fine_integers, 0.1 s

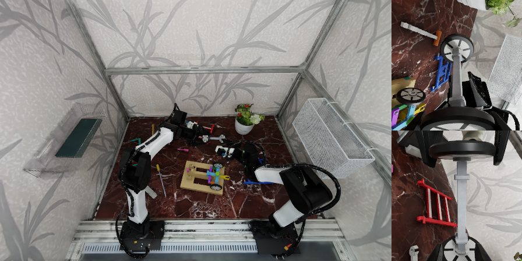R 390 -93 160, 77 61 -18, 46 -34 82, 32. L 397 1 199, 7 -88 -48, 23 -45 86, 63. Camera -119 46 888, 64 1 -77, 0 -100 -1
39050,-9331,15954,15435,16665,18647,3176,39725,137,19909,20506,2842,-688,6328

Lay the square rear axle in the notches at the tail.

39067,-9354,15953,15477,16633,18652,3046,39725,137,19909,20506,2842,-688,5270
